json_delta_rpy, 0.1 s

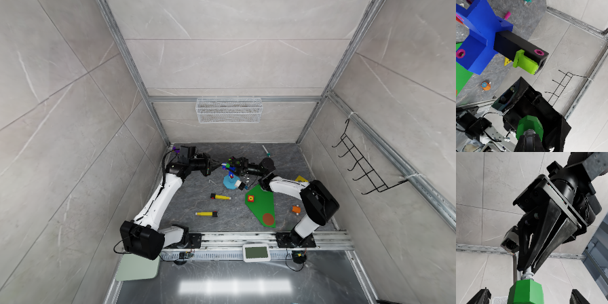R 294 53 312, 10 98 16, -24 -14 96, 68. L 297 103 320, 34 -85 -41, 52 -20 83, 6. Camera -122 65 910, 65 -1 -76, -1 -100 0

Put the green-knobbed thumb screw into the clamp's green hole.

{"right": {"grip": 0.30}, "left": {"grip": 0.00}}
